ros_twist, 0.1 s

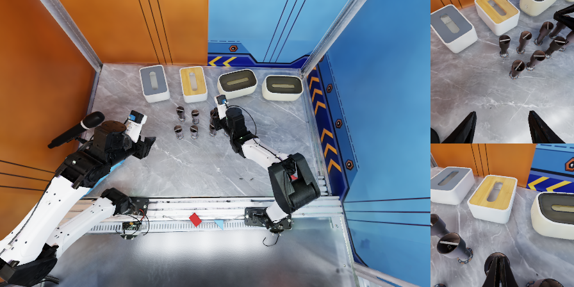R 432 -42 126, 76 48 -43, 53 -85 0, 4. L 242 206 215, 66 -24 -71, -34 -94 1, 60. Camera 15 -35 849, 34 -2 -94, 9 -99 5

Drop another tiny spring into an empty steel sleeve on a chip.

right_twist: {linear: {x: 0.001, y: -0.001, z: -0.030}, angular: {x: 0.00, y: 0.00, z: 0.00}}
right_gripper: {position: 0.000}
left_twist: {linear: {x: 0.000, y: 0.000, z: 0.000}, angular: {x: 0.00, y: 0.00, z: 0.00}}
left_gripper: {position: 0.060}
